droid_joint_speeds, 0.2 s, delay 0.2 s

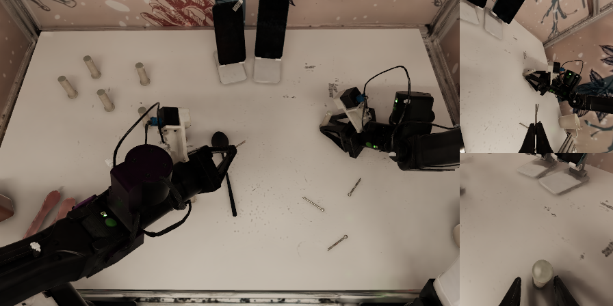R joints -2 116 46 27 -43 -33, 418 -200 25, 54 67 -51, 77 -63 -1, 34. L joints -44 69 26 26 3 -57, 267 36 185, 65 -70 -31, -21 -55 81, 2. Camera 9 30 700, 44 1 -90, 1 -100 -1

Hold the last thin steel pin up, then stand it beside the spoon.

[0.00, 0.01, -0.01, 0.01, 0.00, 0.00, 0.63, 0.00, 0.00, 0.00, 0.00, 0.00, 0.00, 1.00]
